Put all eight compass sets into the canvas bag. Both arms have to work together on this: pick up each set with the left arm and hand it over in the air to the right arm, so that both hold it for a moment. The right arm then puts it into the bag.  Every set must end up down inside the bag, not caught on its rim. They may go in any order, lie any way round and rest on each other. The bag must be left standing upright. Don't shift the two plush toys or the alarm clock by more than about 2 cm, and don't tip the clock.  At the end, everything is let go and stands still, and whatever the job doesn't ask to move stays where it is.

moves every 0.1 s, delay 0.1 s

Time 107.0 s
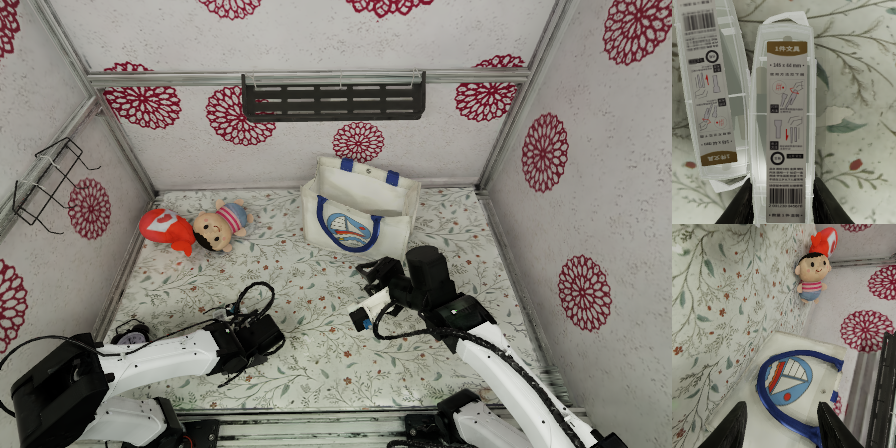C551 R518669349435552556466415539051 L448719328486592538595501531038

L534435515482534492490
L537445511478546492490
L537464505477555491490
L540476502479560489490
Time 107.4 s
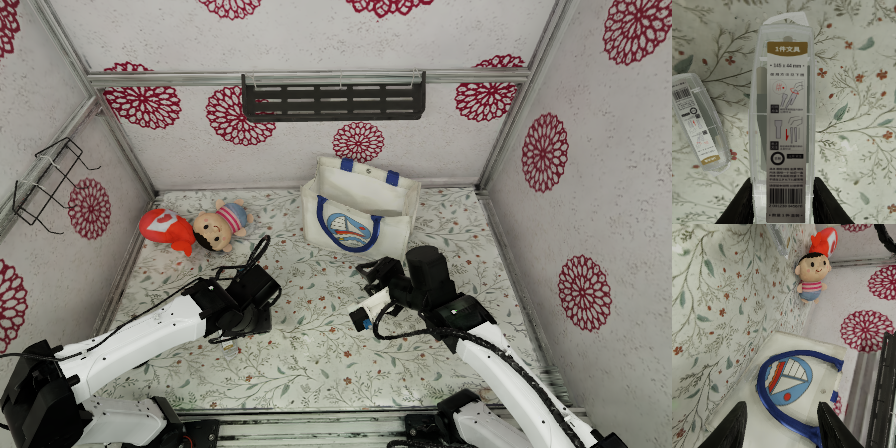C551 R518669349435552556466415539051 L458696338506595530599492507038

L544481502484562484490
L547479504489562478490
L549478506494561473490
L550478508498560469490
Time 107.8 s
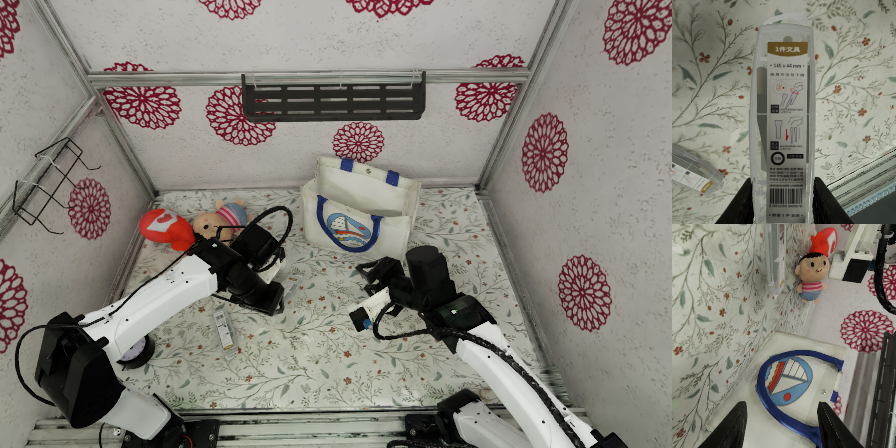C551 R518669349435552556466415539051 L469690343528596506588477459038

L549478508503558465490
L549477508506556461490
L544478506507548462490
L540478505508541463490
